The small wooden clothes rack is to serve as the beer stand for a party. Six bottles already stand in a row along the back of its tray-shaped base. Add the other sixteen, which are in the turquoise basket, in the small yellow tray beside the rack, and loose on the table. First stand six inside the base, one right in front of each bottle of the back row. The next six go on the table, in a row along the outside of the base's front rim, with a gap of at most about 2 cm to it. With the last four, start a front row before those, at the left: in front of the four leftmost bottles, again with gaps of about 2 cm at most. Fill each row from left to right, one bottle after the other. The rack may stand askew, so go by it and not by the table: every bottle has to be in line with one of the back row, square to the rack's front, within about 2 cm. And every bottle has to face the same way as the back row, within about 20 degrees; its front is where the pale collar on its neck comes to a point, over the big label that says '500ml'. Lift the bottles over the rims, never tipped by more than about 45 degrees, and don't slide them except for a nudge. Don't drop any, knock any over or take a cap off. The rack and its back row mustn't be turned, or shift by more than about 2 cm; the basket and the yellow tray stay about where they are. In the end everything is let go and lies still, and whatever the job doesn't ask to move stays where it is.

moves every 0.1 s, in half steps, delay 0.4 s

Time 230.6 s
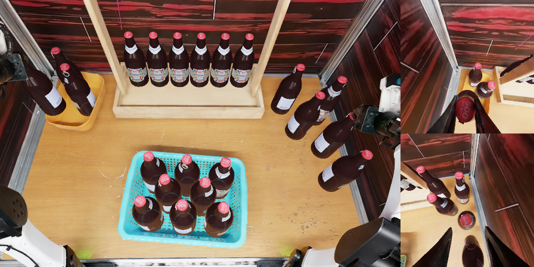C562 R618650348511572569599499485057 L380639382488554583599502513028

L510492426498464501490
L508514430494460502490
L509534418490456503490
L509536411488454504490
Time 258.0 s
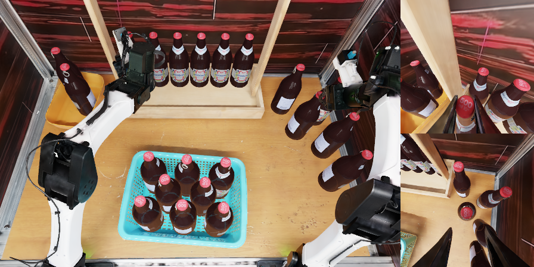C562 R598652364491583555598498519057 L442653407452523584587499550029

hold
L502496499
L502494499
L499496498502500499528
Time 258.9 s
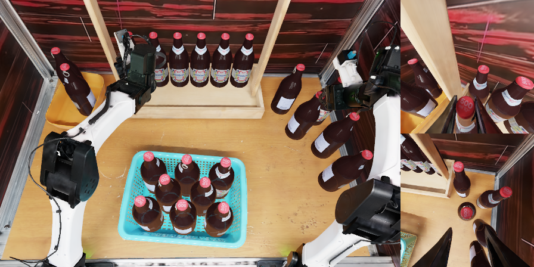C562 R598652364491583555598498519057 L442653408452521585586496550043

L502598493462504513500
L504580489466504511500
L509556486470504510500
L517518475477502509500
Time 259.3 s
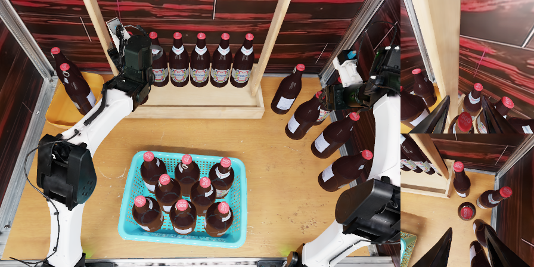C562 R598652364491583555598498519057 L442643408451513586585487550056

L518486464480502507500
L526454454484502505500
L524420445486502501500
L519402431488502497500
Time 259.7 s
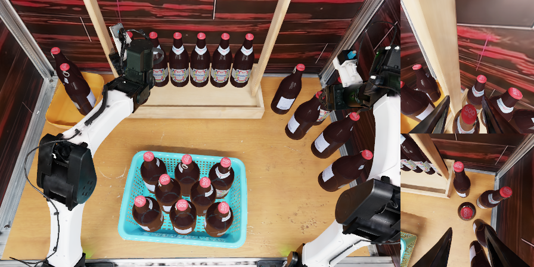C562 R598652364491583555598498519057 L442649407451519585586494551056

L513406420485502493500
L512442404478504494500
L515474399472506493500
L516500404472506496500
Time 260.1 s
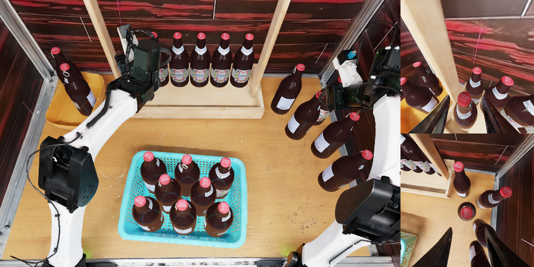C562 R598652364491583555598498519057 L447647403454525585588499548056

L516518401469506495500
L514530398468506497500
L512530404470506497500
L511526400473506497500
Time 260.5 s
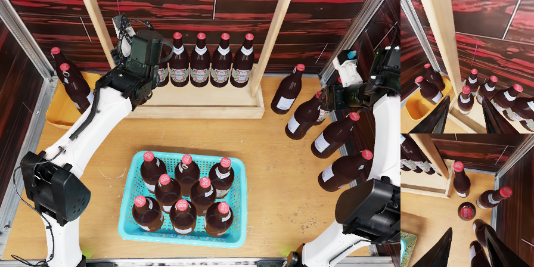C562 R598652364491583555598498519057 L451635394457529586589496546056

L510522398475506496500
L506520411476504498500
L507520408478504497500
L508524402476504498500
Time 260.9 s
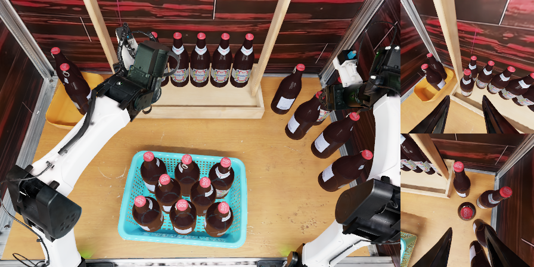C562 R598652364491583555598498519057 L455637380463541583591497542056

L501526414477502499500
L503522410477502499500
L501524407477502499500
L496522421480502503500
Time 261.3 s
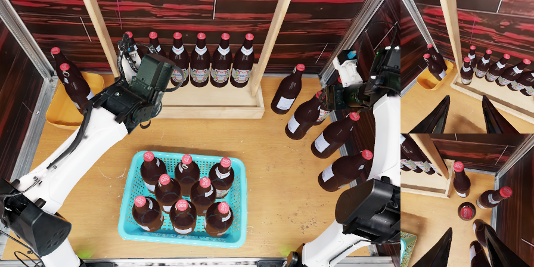C562 R598652364491583555598498519057 L459638370467547582592497539056

L497522415480502503500
L496520414478502501500
L498526402477502502500
L500526398477504502500
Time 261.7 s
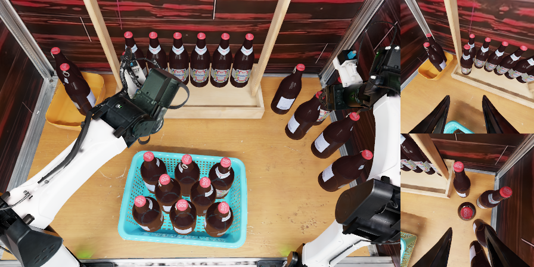C562 R598652364491583555598498519057 L463641357472554579593496536056

L496526401477502502500
L491526407475502503500
L490524413476502505500
L487524415478500507500
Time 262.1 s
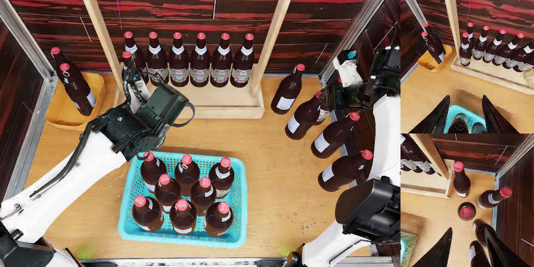C562 R598652364491583555598498519057 L467644347476560577594496533056

L485524419479500505500
L483522420480500507500
L481520427480500507500
L481518430482500509500
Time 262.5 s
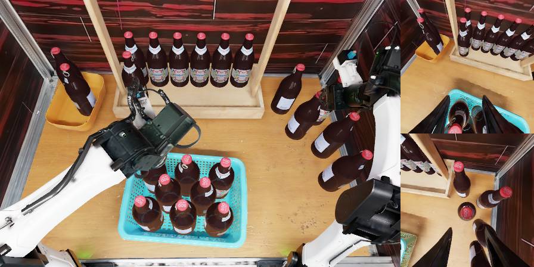C562 R598652364491583555598498519057 L470646336481566573595495530056

L478518437484500509500
L476518441484500509500
L473512453487498510500
L473508460488498511500
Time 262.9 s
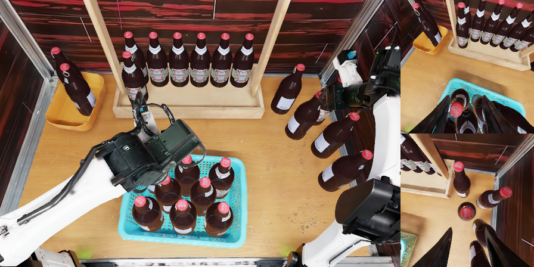C562 R598652364491583555598498519057 L473649327484570569596495528056

L473508463488498511500
L473508463490500513500
L473508463490500513500
L473510463490500513500
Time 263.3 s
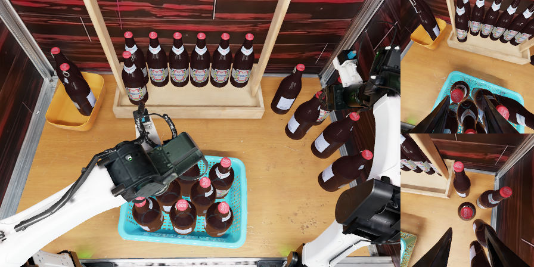C562 R598652364491583555598498519057 L474651321486573567596494527056

L471508467491498512500
L469506468491498512500
L467506469491498512500
L467504472491500512500
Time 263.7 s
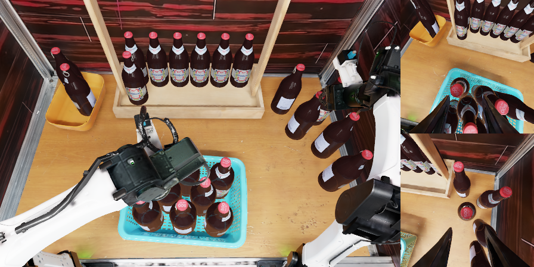C562 R598652364491583555598498519057 L475652319486574566596494526056

L467502475492500513500
L467502479492500513500
L467502479492500513500
L469502481493500515500
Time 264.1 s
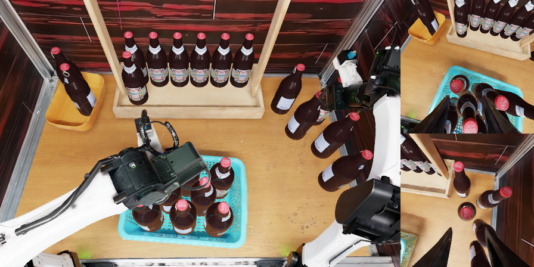C562 R598652364491583555598498519057 L476653317487575565596494527056

L469502481493500515500
L471500481494500512500
L475502486496498511500
L481502491497498510500
L489502496498498507500
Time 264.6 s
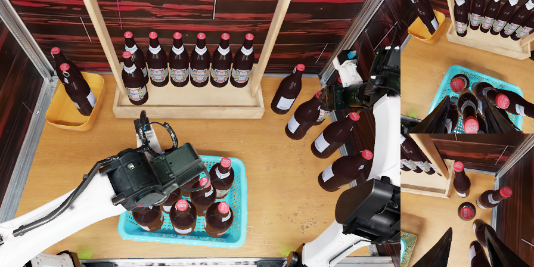C562 R598652364491583555598498519057 L475653316487576564596494526056

L494502499
hold
L502500503
L504498505
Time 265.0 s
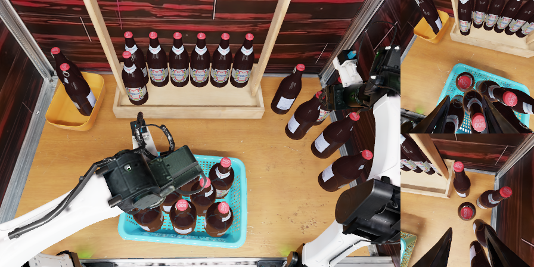C562 R598652364491583555598498519057 L472653314484577562596499527056

L504500505
L504500505
L504500505
L505500504
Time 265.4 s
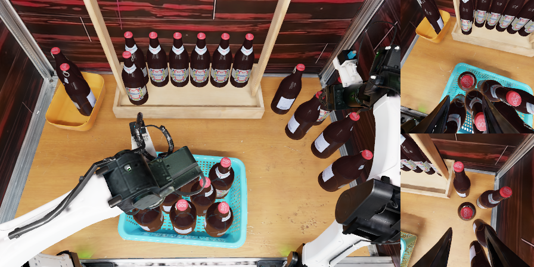C562 R598652364491583555598498519057 L471653313483577562596500527056

L505500504
L504498502
L504496502
L501496502
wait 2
